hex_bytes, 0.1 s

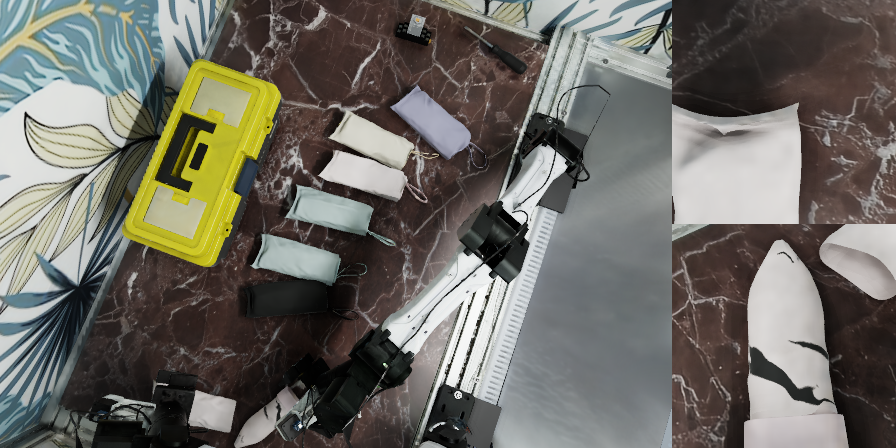R -72 848 -246, -63 63 -45, -58 0 81, 93. L -310 819 -233, -36 93 9, 23 -1 97, 93. Camera 909, 0 99 11, 100 0 0

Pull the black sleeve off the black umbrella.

80F8157BB7DC7F381A00A7A086B7BE8117E77D4000
